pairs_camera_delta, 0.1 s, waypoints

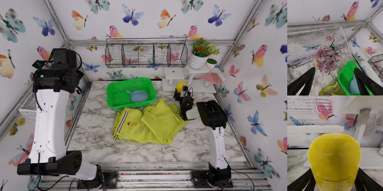R 299 -43 955, 4 -77 64, 100 2 -4, 73. L -357 -59 545, -60 -4 80, 46 -84 30, 95. Camera 798, 0 -63 -77

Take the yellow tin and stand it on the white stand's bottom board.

R: position x=-1 y=+0 z=+0 rotation rx=+0.0 ry=-0.5 rz=-0.4 grip=-41 | L: position x=-18 y=+0 z=+1 rotation rx=+0.4 ry=-3.8 rz=-4.6 grip=+1
